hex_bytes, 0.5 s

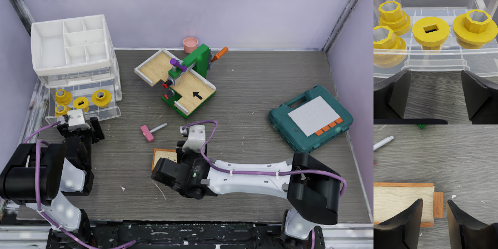R 21 864 380, 6 50 86, 100 -2 -6, 32. L -331 885 509, -18 9 98, 98 1 18, 67. Camera 980, 0 87 49, 100 0 0

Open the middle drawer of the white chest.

800800800800800800A4D7FB8057C67F180A802000
